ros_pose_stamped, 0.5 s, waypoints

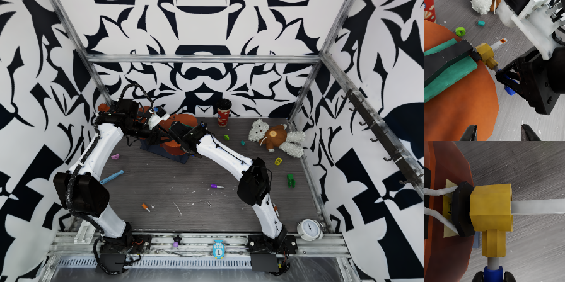R 372 28 185, 54 -3 -84, -35 -92 -19, 13. L 364 137 278, 22 -78 -58, -87 -42 24, 33. Camera -137 -39 897, 61 -1 -79, 0 -100 1
right_pose: {position: {x: 0.3720, y: 0.0282, z: 0.1854}, orientation: {x: -0.938, y: 0.199, z: -0.281, w: 0.043}}
right_gripper: {position: 0.0131}
left_pose: {position: {x: 0.3642, y: 0.1375, z: 0.2782}, orientation: {x: 0.782, y: -0.425, z: 0.318, w: 0.327}}
left_gripper: {position: 0.0333}

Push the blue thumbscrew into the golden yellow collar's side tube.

right_pose: {position: {x: 0.3800, y: 0.0320, z: 0.1847}, orientation: {x: -0.933, y: 0.210, z: -0.286, w: 0.052}}
right_gripper: {position: 0.0000}
left_pose: {position: {x: 0.3642, y: 0.1372, z: 0.2784}, orientation: {x: 0.781, y: -0.426, z: 0.319, w: 0.328}}
left_gripper: {position: 0.0331}
